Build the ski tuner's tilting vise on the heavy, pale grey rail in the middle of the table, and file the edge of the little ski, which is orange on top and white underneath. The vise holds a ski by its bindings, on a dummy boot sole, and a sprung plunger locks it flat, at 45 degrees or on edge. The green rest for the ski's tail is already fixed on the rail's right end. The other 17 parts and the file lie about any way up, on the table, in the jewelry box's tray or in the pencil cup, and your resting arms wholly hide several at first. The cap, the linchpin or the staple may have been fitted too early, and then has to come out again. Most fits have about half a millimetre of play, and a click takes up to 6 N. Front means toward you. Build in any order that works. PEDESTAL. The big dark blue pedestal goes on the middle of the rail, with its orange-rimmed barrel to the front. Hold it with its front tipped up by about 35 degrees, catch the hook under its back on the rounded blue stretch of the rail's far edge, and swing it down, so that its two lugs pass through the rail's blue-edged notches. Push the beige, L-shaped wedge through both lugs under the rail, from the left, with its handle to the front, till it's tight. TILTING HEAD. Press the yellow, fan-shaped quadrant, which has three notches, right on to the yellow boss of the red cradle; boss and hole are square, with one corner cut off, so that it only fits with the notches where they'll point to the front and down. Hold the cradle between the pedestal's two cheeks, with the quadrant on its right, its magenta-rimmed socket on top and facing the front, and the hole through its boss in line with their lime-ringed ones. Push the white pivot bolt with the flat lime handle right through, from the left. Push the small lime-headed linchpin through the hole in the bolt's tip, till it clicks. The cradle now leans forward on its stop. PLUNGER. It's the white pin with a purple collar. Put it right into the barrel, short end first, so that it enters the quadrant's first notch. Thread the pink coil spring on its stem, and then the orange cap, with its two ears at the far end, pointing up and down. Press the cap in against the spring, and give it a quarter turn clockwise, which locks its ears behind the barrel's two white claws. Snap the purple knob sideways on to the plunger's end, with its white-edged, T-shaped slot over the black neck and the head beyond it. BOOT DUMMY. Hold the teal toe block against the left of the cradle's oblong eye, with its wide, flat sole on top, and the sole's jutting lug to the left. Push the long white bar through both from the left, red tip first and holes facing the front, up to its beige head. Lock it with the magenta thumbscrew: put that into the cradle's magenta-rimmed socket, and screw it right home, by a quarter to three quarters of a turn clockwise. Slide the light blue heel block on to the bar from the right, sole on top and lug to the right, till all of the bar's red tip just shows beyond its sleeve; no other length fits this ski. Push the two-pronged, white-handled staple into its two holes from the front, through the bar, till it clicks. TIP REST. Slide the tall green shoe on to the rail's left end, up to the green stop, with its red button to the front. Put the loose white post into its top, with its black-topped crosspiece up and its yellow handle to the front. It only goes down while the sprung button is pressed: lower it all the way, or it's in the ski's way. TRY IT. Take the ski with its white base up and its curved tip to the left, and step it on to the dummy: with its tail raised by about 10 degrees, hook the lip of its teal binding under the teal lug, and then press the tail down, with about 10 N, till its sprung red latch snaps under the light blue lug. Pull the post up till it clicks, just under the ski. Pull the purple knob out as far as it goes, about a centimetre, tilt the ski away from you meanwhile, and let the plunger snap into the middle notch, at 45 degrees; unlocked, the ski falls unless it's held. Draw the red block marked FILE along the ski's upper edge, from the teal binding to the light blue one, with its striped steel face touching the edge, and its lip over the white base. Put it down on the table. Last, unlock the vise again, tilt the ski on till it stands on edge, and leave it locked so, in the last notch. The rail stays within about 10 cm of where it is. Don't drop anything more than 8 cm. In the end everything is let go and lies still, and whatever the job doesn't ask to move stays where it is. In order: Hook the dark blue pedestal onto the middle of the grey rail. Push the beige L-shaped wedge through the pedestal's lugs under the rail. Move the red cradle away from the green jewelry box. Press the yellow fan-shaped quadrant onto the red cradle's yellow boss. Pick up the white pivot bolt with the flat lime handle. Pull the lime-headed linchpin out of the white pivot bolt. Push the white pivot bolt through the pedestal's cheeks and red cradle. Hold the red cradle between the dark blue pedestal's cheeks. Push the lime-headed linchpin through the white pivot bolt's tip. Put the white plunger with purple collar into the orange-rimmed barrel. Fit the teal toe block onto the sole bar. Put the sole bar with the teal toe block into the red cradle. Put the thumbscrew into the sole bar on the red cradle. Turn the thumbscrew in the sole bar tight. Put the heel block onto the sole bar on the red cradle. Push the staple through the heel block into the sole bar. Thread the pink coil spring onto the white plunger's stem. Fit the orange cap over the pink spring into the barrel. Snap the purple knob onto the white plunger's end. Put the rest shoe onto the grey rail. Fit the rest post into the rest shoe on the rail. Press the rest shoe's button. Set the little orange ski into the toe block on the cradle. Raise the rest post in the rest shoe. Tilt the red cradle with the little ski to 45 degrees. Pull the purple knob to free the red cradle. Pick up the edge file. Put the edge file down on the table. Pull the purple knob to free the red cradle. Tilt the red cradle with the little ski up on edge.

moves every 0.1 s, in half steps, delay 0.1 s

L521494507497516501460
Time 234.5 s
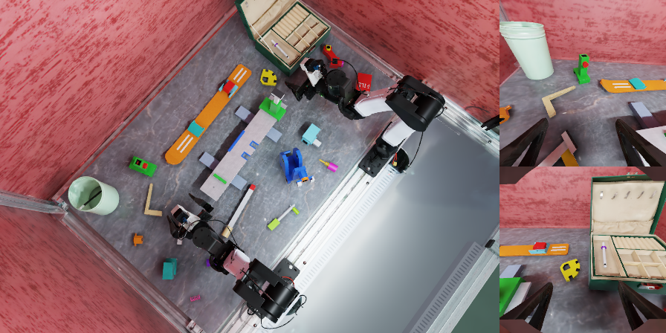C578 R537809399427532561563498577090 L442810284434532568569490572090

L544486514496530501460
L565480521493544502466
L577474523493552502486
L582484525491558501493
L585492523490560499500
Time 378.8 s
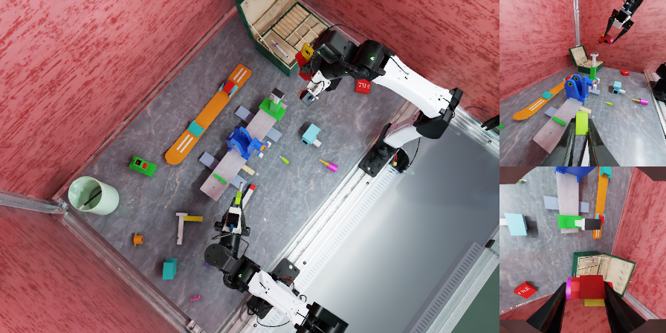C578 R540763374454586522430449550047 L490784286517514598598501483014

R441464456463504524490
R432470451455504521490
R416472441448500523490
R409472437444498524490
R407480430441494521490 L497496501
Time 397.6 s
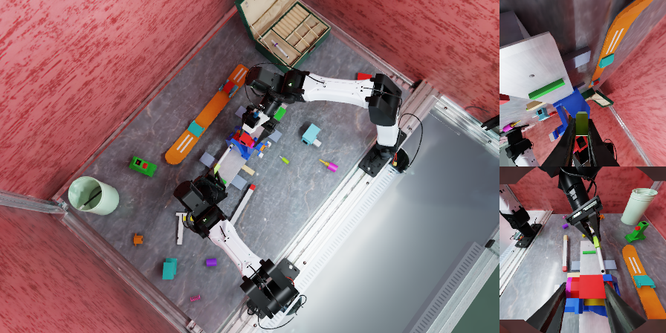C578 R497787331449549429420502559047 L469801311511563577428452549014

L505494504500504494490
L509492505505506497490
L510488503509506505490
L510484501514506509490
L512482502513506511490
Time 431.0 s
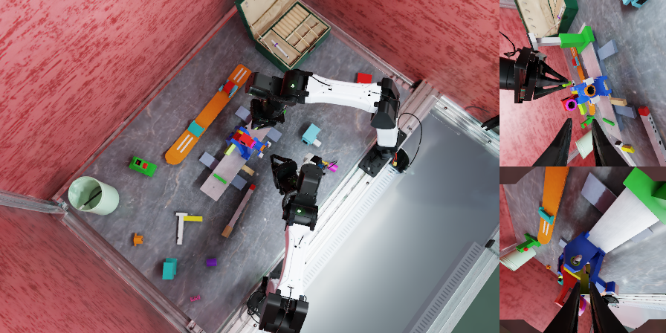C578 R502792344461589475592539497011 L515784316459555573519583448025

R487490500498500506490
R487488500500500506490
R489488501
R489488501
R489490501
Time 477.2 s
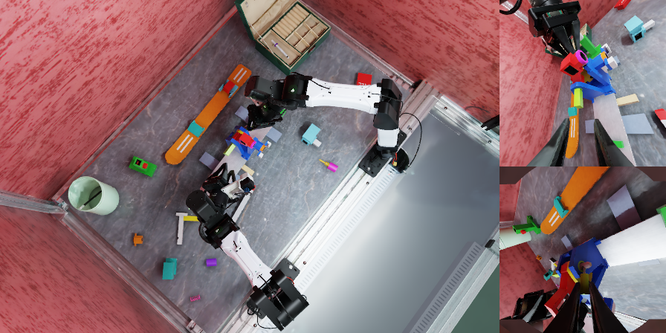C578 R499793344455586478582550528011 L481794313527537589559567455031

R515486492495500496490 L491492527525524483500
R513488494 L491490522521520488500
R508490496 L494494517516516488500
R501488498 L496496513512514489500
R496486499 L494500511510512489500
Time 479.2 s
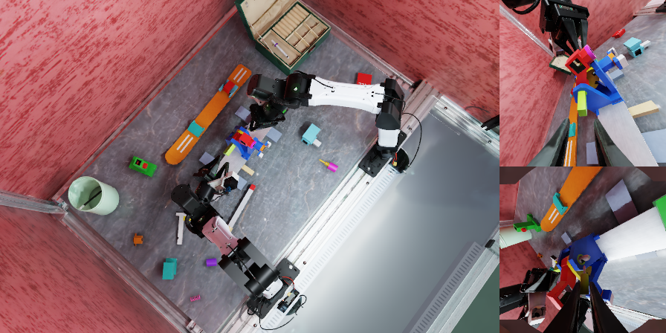C578 R501791343456586476582550526011 L477797319543519588561565455031

hold
L509504518496502494500
L515508530495502490500
L520510536493502489500
L523512533493502489500
L515508530496498494500
L508504528
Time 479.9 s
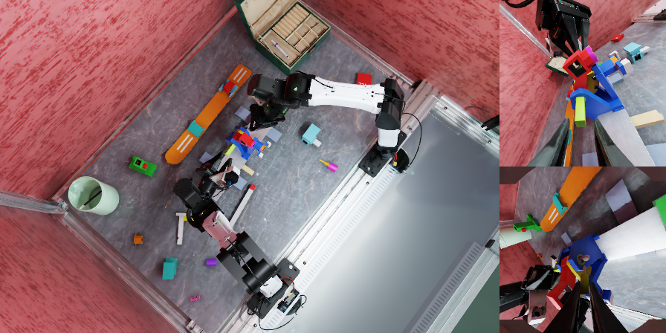C578 R501791343456586476583550526011 L480798324547519586564560452031

L507504525
L507504523
L507504523
L507506523
L506506521
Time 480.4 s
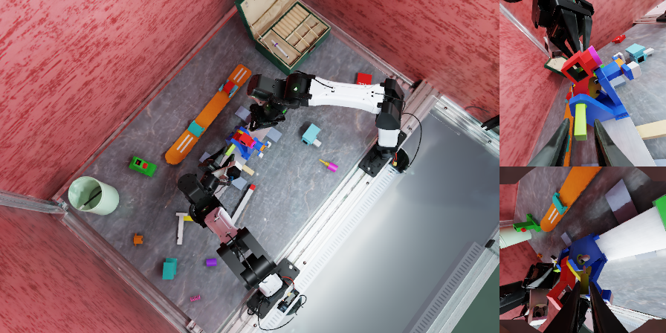C578 R501791343456586476583550526011 L482799327547519586565559452031

L501504515
L499504510
L499502508
L500504506
L500504506
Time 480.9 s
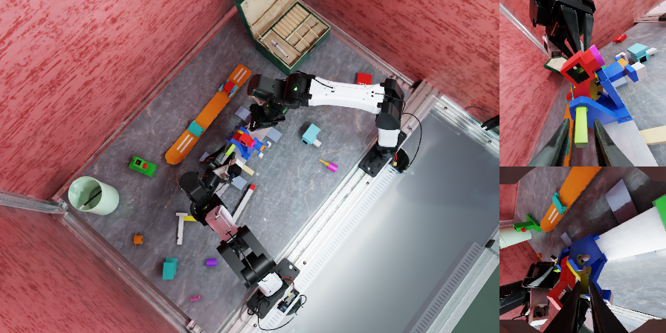C578 R501791343456586476583550526011 L482799328546519587565559452031

L500504506
L501504504
hold
hold
hold
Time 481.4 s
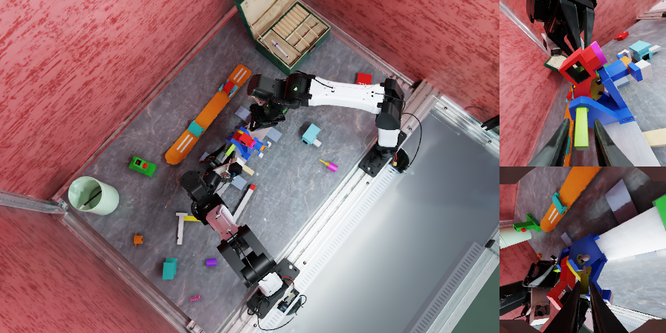C578 R501791343456586476583550526011 L482800329545520587565559453031

hold
L501500498500502500468
L503500499500502500468
L501500498500502500487
L500498500500500500487
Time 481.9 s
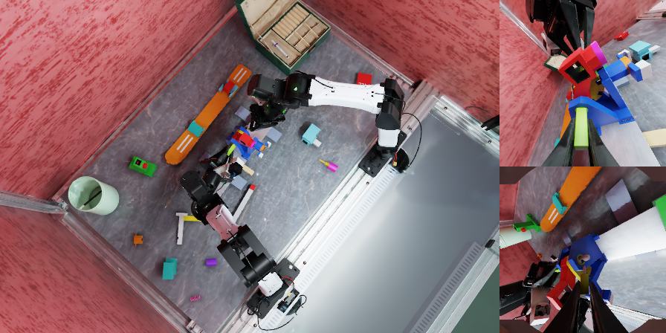C578 R501791343456586476583550526011 L482800329545520587565559453013

L500498500500500500487
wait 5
L502498501
L508498502500502500490
L513496504500506500490
L515494505502506501490
L516496503502506501490
L514496502502506501490
L514496502502506501490
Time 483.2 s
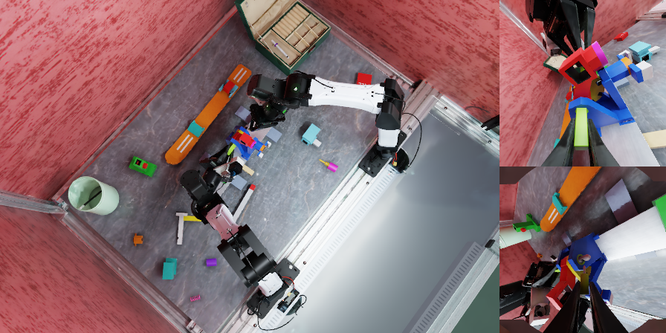C578 R501792343456586476583550526011 L483800330546520587565559452014

L514496502502506501490
L514496502502506501490
L514496502502506501490
L514496502504506501490
L512496502
L512496502
L512496502
R496500499501500496490 L512496502
R495502496502502494490 L512496502
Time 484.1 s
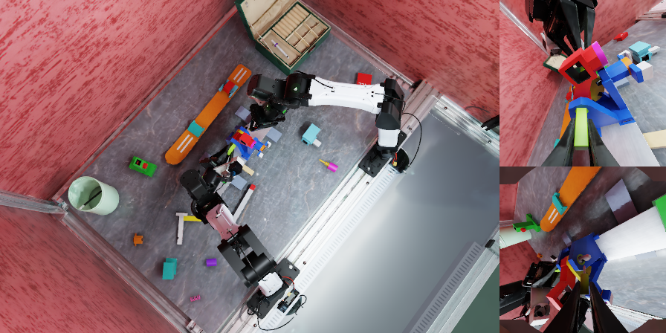C578 R501792343456586476583549526011 L483800330546520587565559452014

R492502499 L512496502
R487502506 L512496502
R487504506 L512496502
R487504506 L512496502
R487502506 L512496502
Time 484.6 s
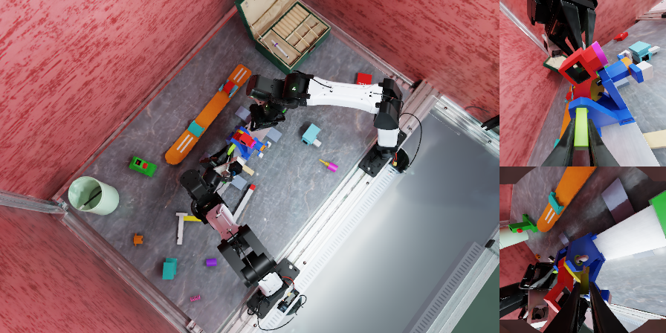C578 R502793343458588476584547526011 L483800330546520587565559452014

R486502506 L512496502
R486502506 L512496502
R485504508 L512496502
R485502508 L512496502
R486500506 L512496502
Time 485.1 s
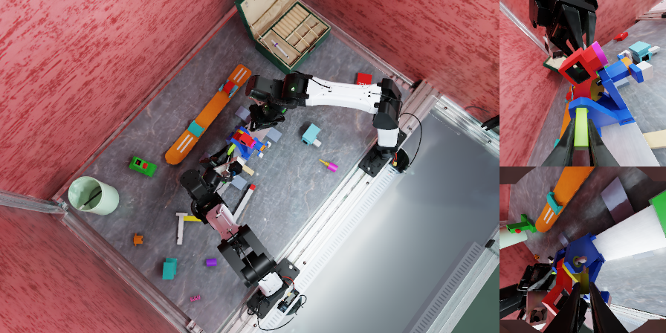C578 R502793343459588476584547526011 L483800330546520587565559452014

R486498506 L512496502
R486498506 L512496502
R486498506 L512496502
R491496503 L512496502
R493496502 L512496502
R495496503 L512496502
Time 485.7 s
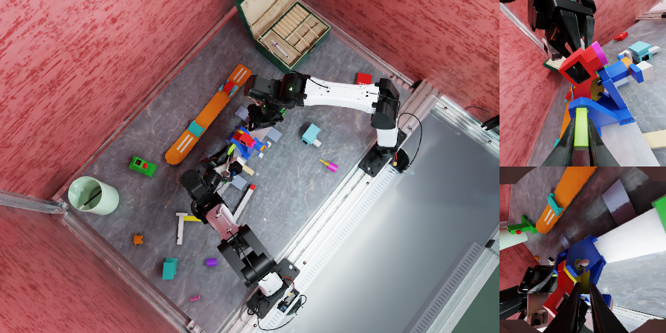C578 R500794343459588476584547526011 L483800330546520587565559452014

R495496503 L512496502
R495496503 L512496502
R496496501 L512496502
R496496501 L512496502
R495496503 L512496502
R495496503 L512496502
R495496503 L512496502
R496496501 L512496502
R496496501 L512496502
R495496503 L512496502
R497496503 L512496502
R497498503 L512496502
R496498501 L512496502
R496498501 L512496502
R496498501 L512496502
R497498503 L512496502
R497498501 L512496502
R496496499 L513496500
R497494495 L512496502
R497494497 L512496502
R499492497 L513496500
R498490499 L513496500
R498490499 L513496500
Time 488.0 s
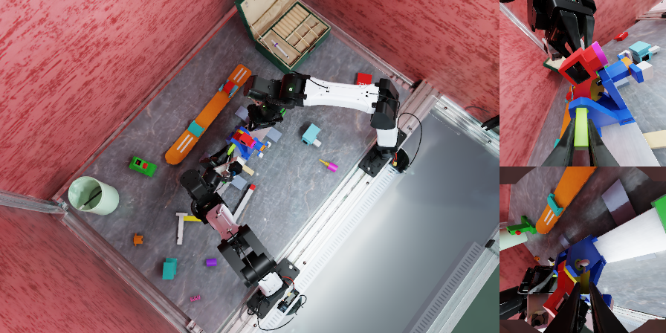C578 R500794343459588476585546526011 L483800330546520587565559452014

R498490499 L513496500
R498490499 L512496502
R498490499 L513496500
R498490499 L513496500
R498492499 L513496500
R498494499 L513496500
L513496500
R509506497 L513496500
R520512492494498492490 L512496502
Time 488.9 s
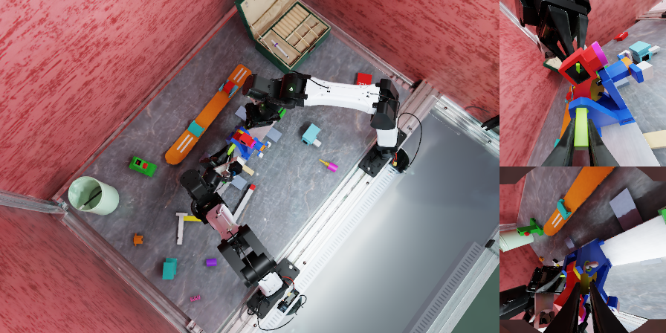C578 R497791344454586479582550527011 L483800330546520587565559452014

R523512488495498490490 L513496500
R523512488495498490490 L513496500
R522512490495498490490 L513496500
R519512493495498490490 L512496502
R514510494496498492490 L513496500
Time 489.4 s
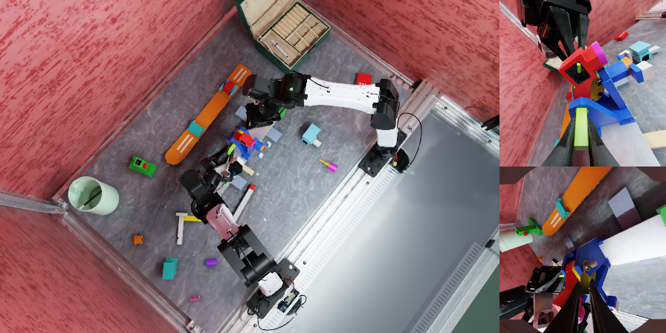C578 R498792344456587478583549526011 L483800330546520587565559452014

R510506495 L513496500
R508506494 L513496500
R505504497 L513496500
L512496502
R497500503 L513496500
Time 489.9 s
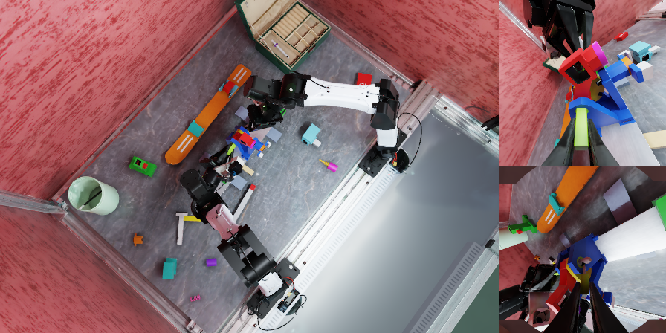C578 R500793343459588476585547526011 L483800330546520587565559452014

R495500503 L513496500
R496500501 L513496500
R496500501 L512496502
R495500503 L513496500
R497500503 L513496500
R497500503 L512496502
R496500507501502503490 L513496500
R494500511 L513496500
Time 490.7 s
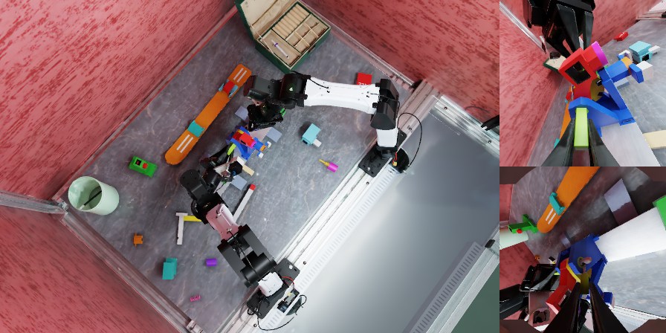C578 R500792343458588476584547527011 L483800330546520587565559452014

R494502511 L513496500
R496504511 L513496500
R494504511 L513496500
R494506511 L513496500
R494506511 L513496500
R495506509 L513496500
R495506509 L513496500
R495506509 L512496502
R495506509 L513496500
R496506507 L513496500
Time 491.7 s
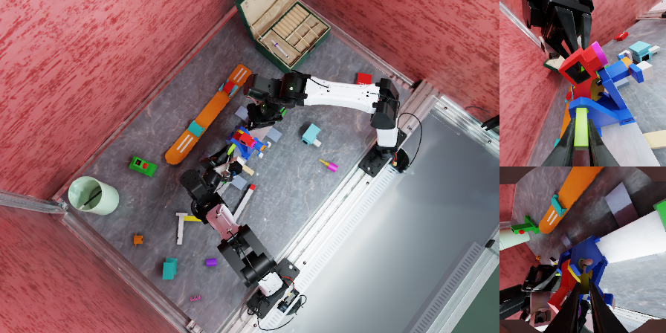C578 R499792344457587477584548526011 L483800330546520587565559452014

R495508503 L513496500
R496506501 L513496500
R496506501 L513496500
L513496500
R498496499 L513496500
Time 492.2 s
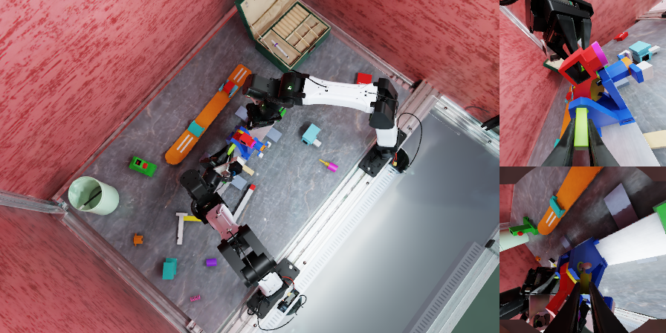C578 R499794344458588476584547526011 L483800330546520587565559452014

R498496499 L513496500
L513496500
R498496499 L513496500
R498496499 L512496502
L513496500
R498496499 L513496500
L513496500
L512496502
L513496500
L513496500
L513496500
L512496502
L513496500
R497502497502502501490 L513496500
R496504494504504499490 L513496500
R494510498506504500490 L513496500
R491514501507506498490 L513496500
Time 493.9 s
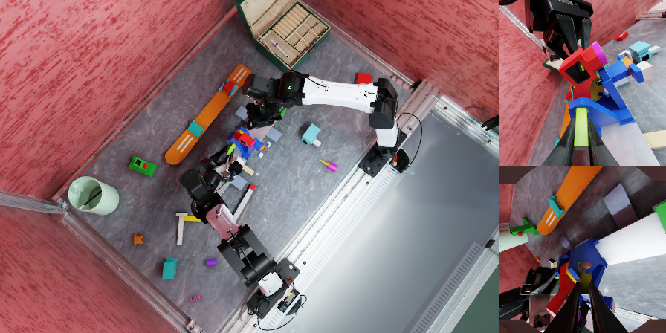C578 R499794344458588477585547526011 L483800330546520587565559452014

R493518508507506498490 L513496500
R494520513507508498490 L512496502
R494522517507508498490 L513496500
R494522517507506498490 L513496500
R496526520508508496490 L513496500
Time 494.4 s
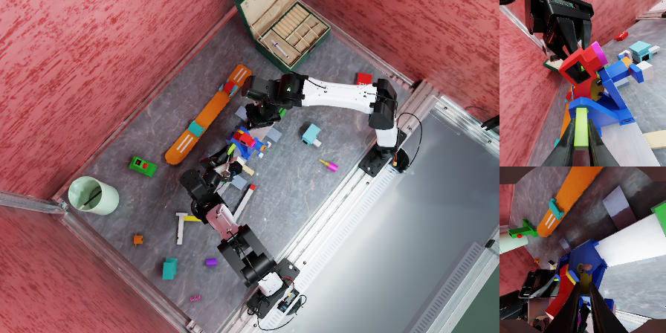C578 R499794345458588479585546525011 L483800330546520587565559452014

R495530523510508495490 L513496500
R496530524510508495490 L513496500
R500526521510508495490 L513496500
R500526521508508494490 L513496500
R500526521508508494490 L513496500
R500526519510506495490 L513496500
R500526521510506495490 L513496500
R500526521508508494490 L513496500
R500526519508506494490 L513496500
R500526519508506494490 L513496500
R500520515508504496514 L508496501502504501514
R499516508505504497510 L506496500502504501512
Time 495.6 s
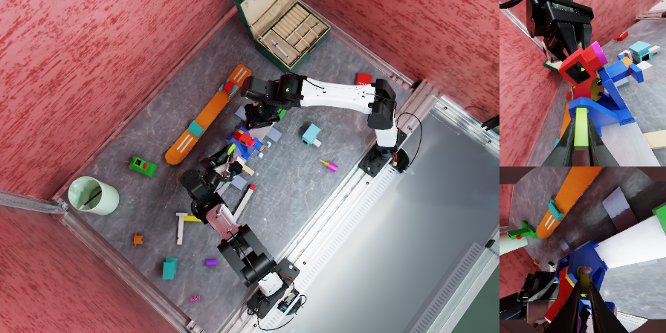C578 R498795345458589480585546525012 L483800330546520587565559452015

R501512504503502497508 L504498499501502503510
R509504490497498497500 L480502496
R514500483493496496500 L475502494499494502500
R515496480492496498500 L473502493499492502500
R514496482491496495500 L473502493497492501500
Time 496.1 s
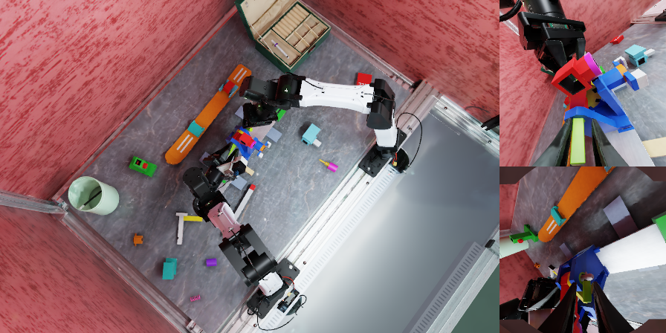C578 R496796347457589483585546526021 L486799330549519585562561450025

R516496484493496496500 L475504494497492501500
R516496484493496496500 L475504494498492499500
R518498485493496496500 L475504494498492499500
R518498485493496496500 L475504494498492499500
R518498485493496496500 L478504495498492499500
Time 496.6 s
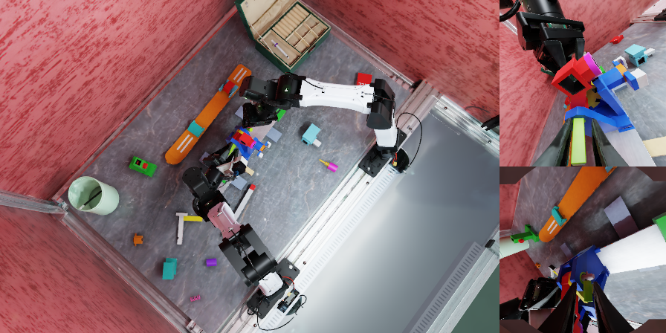C578 R496795346456588483585547526021 L485799330549519585562561450025

R517498487493498496500 L480504496498494499500
R514498490495498496500 L486504498
R511498493 L494504500
R508498496 L498504499
R505496497 L498504499
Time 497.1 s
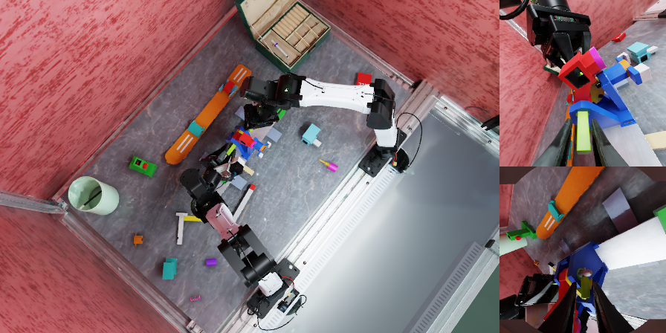C578 R498796345459589480585545525021 L483799330548519586563561452025

R504496499 L498504499
R503496499 L498504499
L498504499
hold
hold
